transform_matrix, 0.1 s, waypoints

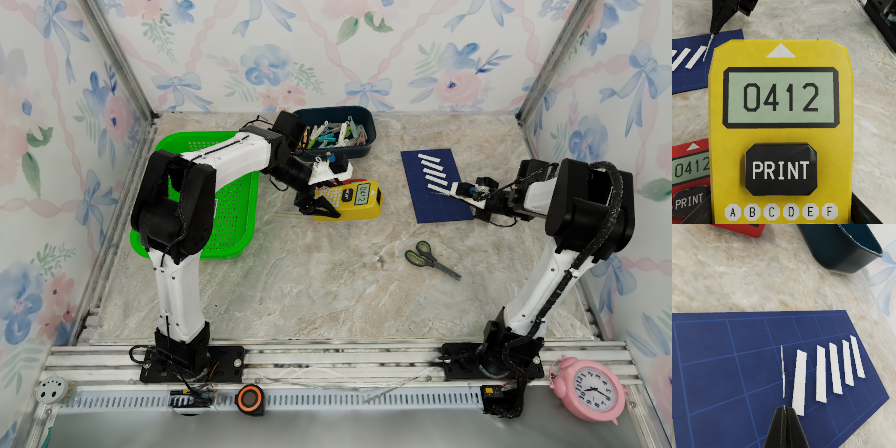R 405 -299 46, 54 67 -52, 81 -25 52, 0. L 332 10 130, -15 -78 -61, -98 18 2, 71. Camera -182 29 842, 53 -2 -84, -1 -100 1
right matrix: -0.218 0.813 0.539 0.405 0.702 -0.253 0.666 -0.299 0.678 0.524 -0.515 0.046; gripper: 0.000
left matrix: -0.097 -0.984 -0.152 0.332 -0.602 0.179 -0.778 0.010 0.792 0.016 -0.610 0.130; gripper: 0.071

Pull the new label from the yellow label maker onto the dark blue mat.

right matrix: -0.249 0.794 0.554 0.410 0.696 -0.251 0.673 -0.301 0.674 0.553 -0.490 0.041
left matrix: -0.093 -0.983 -0.158 0.331 -0.607 0.182 -0.774 0.008 0.789 0.024 -0.613 0.129; gripper: 0.061
